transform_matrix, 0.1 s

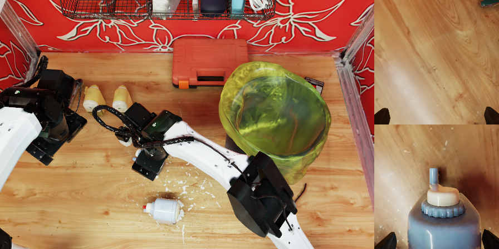R 303 97 60, 6 23 -97, 91 -40 -5, 86. L 313 323 161, 12 28 -95, 86 -51 -4, 92. Camera 12 -24 838, 46 3 -89, 2 -100 -2
right matrix: 0.402 0.914 0.056 0.303 0.885 -0.403 0.235 0.097 0.237 -0.045 -0.970 0.060; gripper: 0.086
left matrix: 0.493 0.861 0.124 0.313 0.815 -0.507 0.281 0.323 0.305 -0.037 -0.952 0.161; gripper: 0.092

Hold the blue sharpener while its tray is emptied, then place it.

right matrix: 0.405 0.909 0.096 0.301 0.866 -0.415 0.278 0.081 0.292 -0.030 -0.956 0.144
left matrix: 0.487 0.866 0.114 0.313 0.823 -0.499 0.273 0.302 0.293 -0.039 -0.955 0.163
